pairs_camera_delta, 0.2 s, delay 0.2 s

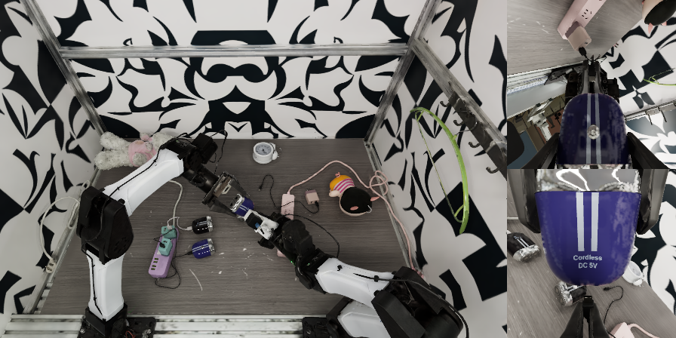R 16 139 839, -56 -44 70, 58 -81 -5, 8. L -41 99 788, 80 59 10, 60 -80 -4, 57. Camera 891, 0 -63 -78

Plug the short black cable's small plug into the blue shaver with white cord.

R: position x=-1 y=-3 z=-3 rotation rx=+0.1 ry=-0.1 rz=+0.5 grip=-8 | L: position x=+0 y=+0 z=+0 rotation rx=+0.1 ry=-0.1 rz=+0.0 grip=-41
